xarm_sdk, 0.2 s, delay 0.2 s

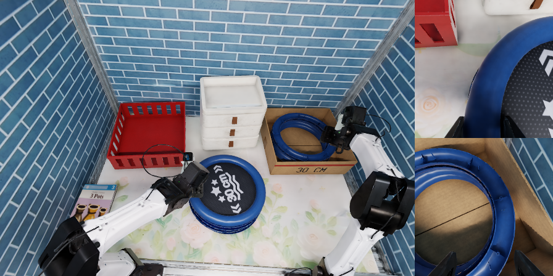R 517 -437 169, 56 -20 -80, -34 -94 0, 57. L 292 128 141, 60 -11 -79, -1 -99 12, 36. Camera -76 72 885, 62 1 -79, 5 -100 3
right.set_servo_cartesian([517.1, -437.0, 168.7, 180.0, -36.5, -20.0])
right.set_gripper_position(545)
left.set_servo_cartesian([291.6, 127.9, 140.7, 171.1, -36.9, 4.8])
left.set_gripper_position(351)

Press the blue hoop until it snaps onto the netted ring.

right.set_servo_cartesian([517.1, -436.9, 168.7, 180.0, -36.5, -20.0])
right.set_gripper_position(554)
left.set_servo_cartesian([292.8, 126.9, 141.7, 170.7, -37.2, 5.0])
left.set_gripper_position(0)
